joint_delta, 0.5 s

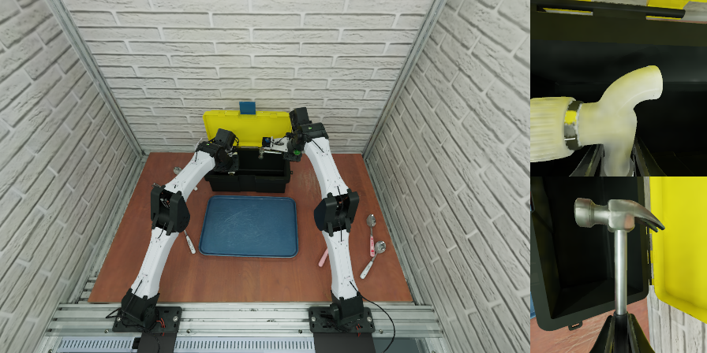R joints 15 137 151 -71 -8 -71, 545 -141 214, 47 28 -84, 88 -11 46, 14. L joints -22 147 144 -58 -4 -21, 564 84 99, 46 -13 -88, -4 -99 12, 25. Camera -121 -58 895, 62 -1 -78, 0 -100 1

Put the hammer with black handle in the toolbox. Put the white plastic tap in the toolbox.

R500500500500500500486 L500498505495499500518
